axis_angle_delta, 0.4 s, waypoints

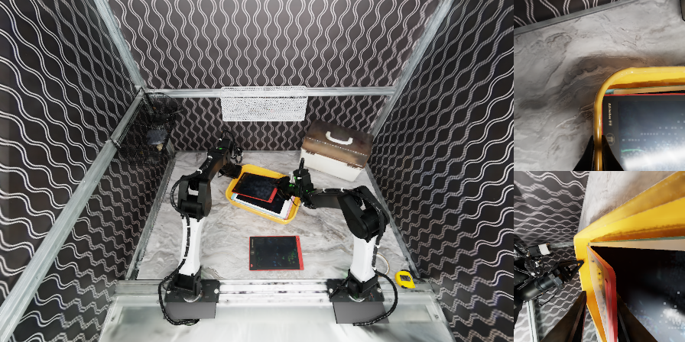R 437 -20 86, 53 70 -47, -26 -39 -88, 36. L 513 169 66, 25 -25 -94, -44 -89 12, 9. Camera -133 59 897, 63 0 -77, 0 -100 -1

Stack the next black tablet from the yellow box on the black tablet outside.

right position: 0.6 0.8 2.6; rotation: 0.55 -0.73 0.40 5.2; gripper: 3.5
left position: -0.4 -1.2 0.0; rotation: -0.92 0.23 -0.31 3.8; gripper: 0.0
